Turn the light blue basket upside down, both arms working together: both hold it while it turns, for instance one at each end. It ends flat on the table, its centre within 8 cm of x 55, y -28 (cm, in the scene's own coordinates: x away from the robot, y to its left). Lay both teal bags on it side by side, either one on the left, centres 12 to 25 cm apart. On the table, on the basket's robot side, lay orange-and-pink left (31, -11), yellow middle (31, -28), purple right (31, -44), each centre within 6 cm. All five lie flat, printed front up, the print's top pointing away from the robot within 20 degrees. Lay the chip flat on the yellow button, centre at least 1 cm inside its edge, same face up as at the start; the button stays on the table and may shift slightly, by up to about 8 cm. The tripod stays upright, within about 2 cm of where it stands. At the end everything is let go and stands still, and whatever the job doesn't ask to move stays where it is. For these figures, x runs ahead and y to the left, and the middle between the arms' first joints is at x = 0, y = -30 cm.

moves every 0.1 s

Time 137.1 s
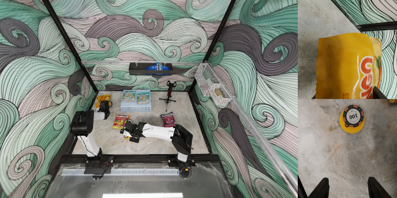C550 R474701321473595516519489597049 L389703401450546574488412547052

L499502498
L499502498
L500503498
L500503498
L500503498
L500502498
L501502498
L501502499
hold
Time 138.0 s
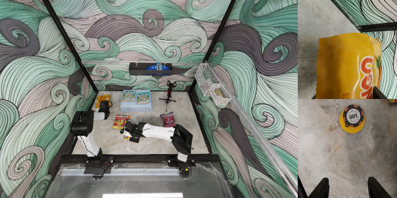C550 R474701321473595516519489597049 L389703401450546573488412547052

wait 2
L504487498502507500490
L508474496506514500490
L516463495508522500490
L520457498510526500490
L528461500509529499490
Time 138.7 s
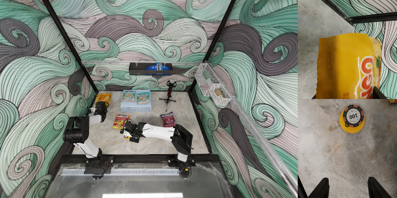C550 R474701321473595516519489597049 L391692397463541583493409541051

L535467499508531499490
L540474496506532499490
L542477494505533500490
L544479493504533500490
L546482491503534501490
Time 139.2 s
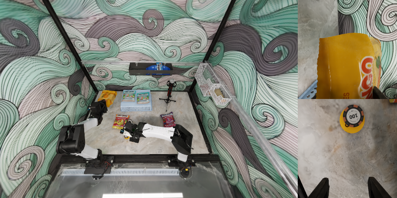C550 R474701321473595516519489597049 L403681394493533594503406533051

L549488488501534501490
L550494485500534501490
L551498483499534501490
L552499482499534502490
L554501481499534502490
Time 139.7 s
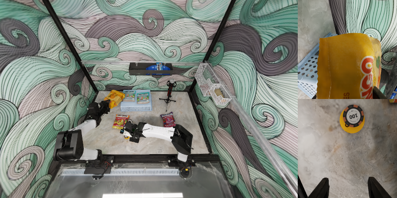C550 R474701321473595516519489597049 L417677389525532592514405529051

L554501480499534503490
L556503478499535503490
L556503477500535503490
L555502477501534503490
L554500478501534503490
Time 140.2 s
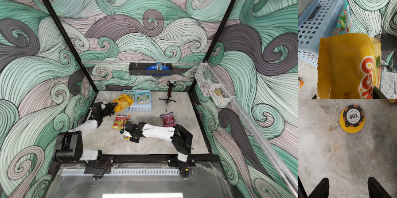C550 R474701321473595516519489597049 L434679382553535577527407525051

L553501478502534504490
L551502479502534504490
L550506478501533503490
L550511477500533503490
L549514475499533503490
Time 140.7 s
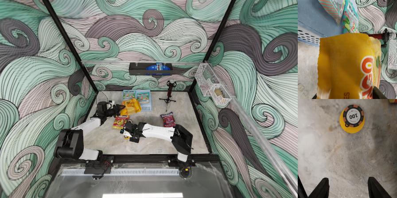C550 R474701321473595516519489597049 L451681375574538556539408512051

L548513475500533503490
L546513475500533503490
L545513474500533503490
L545515472499533503490
L544516470499533502490
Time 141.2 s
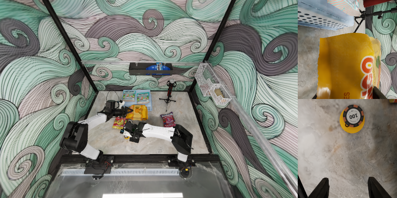C550 R474701321473595516519489597049 L468685369585544529547412495051

L543518469498533502490
L541518468498533501490
L539518468497533501490
L537518468497533501490
L534518468496533501490
